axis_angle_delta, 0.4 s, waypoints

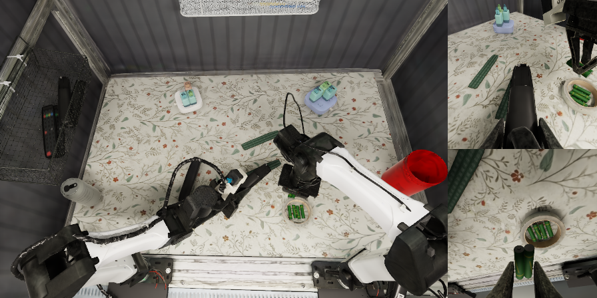R 216 -152 114, -8 5 -100, -34 -94 -2, 19. L 230 -5 120, 58 -70 -42, -77 -64 0, 33. Camera -1 -3 868, 42 7 -90, 2 -100 -6

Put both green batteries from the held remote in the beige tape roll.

right position: -2.9 -2.6 -3.0; rotation: -0.08 -0.31 0.95 16.1; gripper: 0.0
left position: 0.1 0.1 -0.2; rotation: 0.91 0.30 0.29 0.4; gripper: 0.0
